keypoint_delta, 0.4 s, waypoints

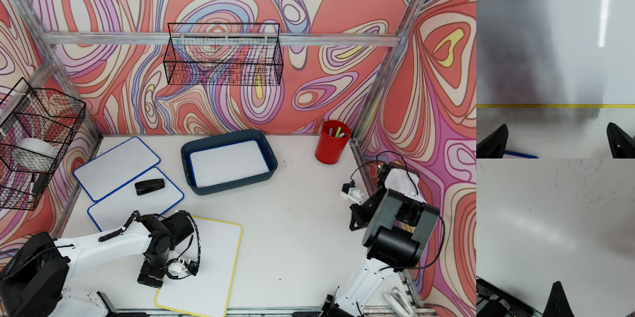R 365 813 404, -29 95 -10, 90 31 30, 0. L -244 852 291, -20 98 4, -19 0 -98, 97. Camera 883, 0 76 65, 100 0 0

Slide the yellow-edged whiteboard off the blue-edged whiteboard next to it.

R500500500500501500500500500 L500509500498501496499500505
